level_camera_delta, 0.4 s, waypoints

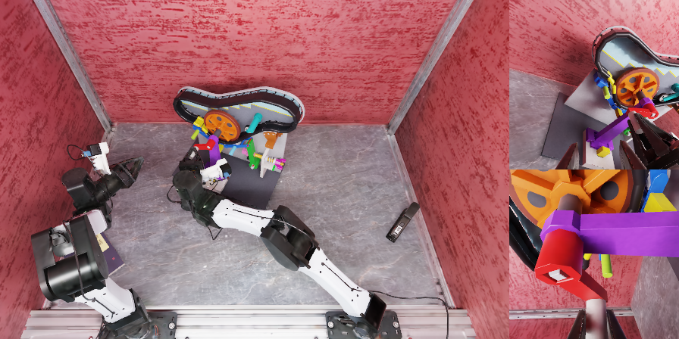R -169 784 600, -8 5 100, 4 100 -4, 16. L -330 760 549, 53 9 84, 68 -65 -35, 35. Camera 962, 2 82 57, 100 -3 0

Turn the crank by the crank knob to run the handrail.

R502466501504499507496 L500500500500500500499
